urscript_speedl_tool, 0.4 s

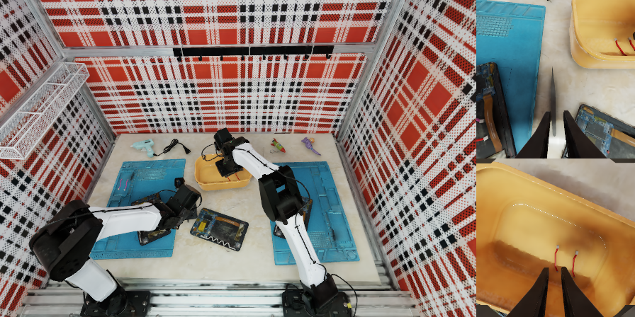R -58 816 617, -16 94 30, 87 -1 49, 18. L -211 822 455, -2 79 61, 100 -4 9, 19. Camera 873, -1 76 65, 100 2 0

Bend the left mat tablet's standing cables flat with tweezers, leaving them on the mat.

speedl(in_tool([0.047, 0.001, -0.121, 0.00, 0.14, 0.01]), a=5) # right
rq_move(199) # right
speedl(in_tool([-0.002, -0.001, 0.002, 0.00, 0.01, 0.00]), a=5) # left
rq_move(197) # left
